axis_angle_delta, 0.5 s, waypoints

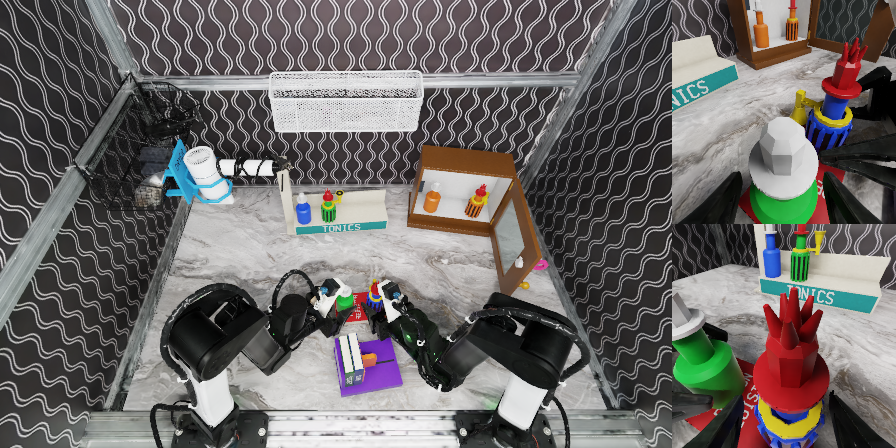R 285 -45 63, 82 49 -31, 51 -86 -1, 64. L 283 39 69, 61 -73 -30, -77 -64 0, 64. Camera -122 51 888, 62 1 -78, 0 -100 -1

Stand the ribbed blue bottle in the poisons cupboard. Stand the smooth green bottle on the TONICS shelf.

right position: -0.1 -0.1 -0.5; rotation: -0.77 0.54 0.33 0.9; gripper: 6.4
left position: -0.1 0.1 -0.6; rotation: 0.49 0.49 0.72 1.3
